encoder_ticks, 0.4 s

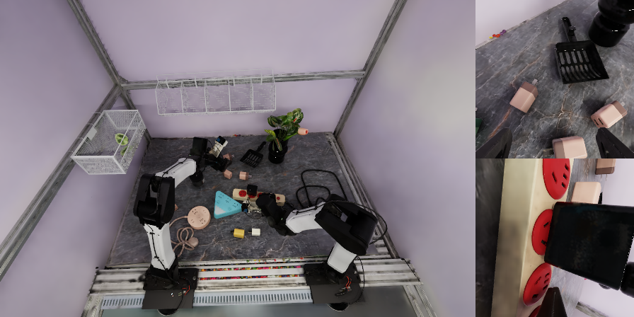R joints 49 99 33 29 35 -66, 322 -81 47, 86 11 -50, 50 7 86, 0. L joints -13 115 81 -11 25 18, 498 105 114, 52 -57 -64, -70 -71 7, 77. Camera -111 26 876, 62 1 -78, -3 -100 -3
2607,3177,2418,2375,2446,1294,0,1894,3352,2972,1922,2331,2255,77

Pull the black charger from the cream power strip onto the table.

2607,3194,2401,2367,2439,1295,0,1799,3289,2989,1766,2188,2144,78
